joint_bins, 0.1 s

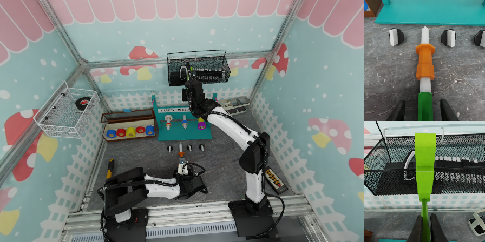R joints 35 115 115 -17 33 10, 529 -50 372, 97 -1 -24, -1 -100 -1, 10. L joints -76 103 48 -15 -53 -65, 212 23 55, 82 2 -57, 1 -100 -1, 42. Camera -96 34 852, 64 -3 -77, -7 -100 -1

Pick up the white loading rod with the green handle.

128 129 129 128 128 128 0 128 128 128 128 128 128 113
